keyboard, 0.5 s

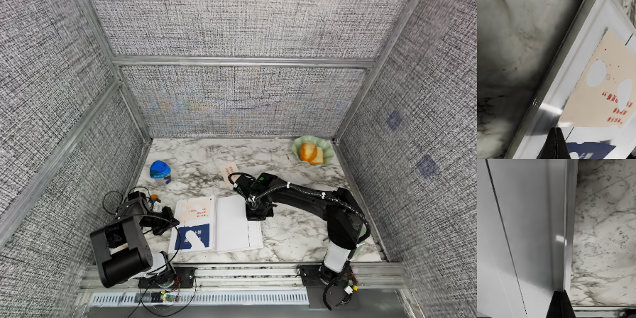R 92 781 336, 2 100 -2, 100 -2 4, 0. L -253 833 338, 52 82 23, 67 -56 49, 0. Camera 868, 1 77 64, 100 -2 0

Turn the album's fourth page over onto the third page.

R> a41 r46 s2 k1 j21 L> a1 r66
